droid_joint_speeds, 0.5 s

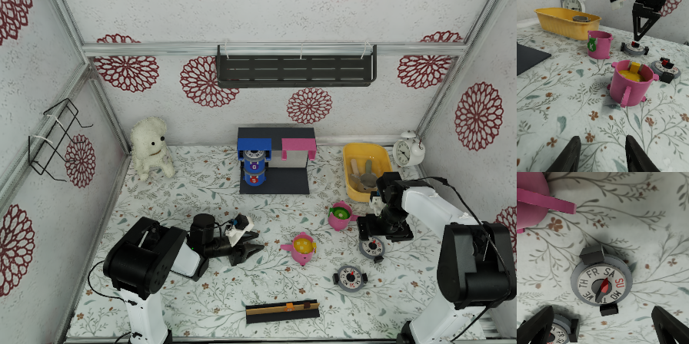R joints 0 99 66 -60 -1 2, 302 -298 69, 2 0 -100, -2 -100 0, 94. L joints -20 109 29 50 49 16, 301 60 61, 27 -91 -31, -94 -32 11, 40. Camera -124 62 897, 64 -1 -77, -2 -100 0

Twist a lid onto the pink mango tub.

[0.00, 0.01, 0.01, 0.00, 0.00, -0.01, 0.00, -0.09, 0.71, 0.31, 0.56, 0.18, -0.37, 0.57]
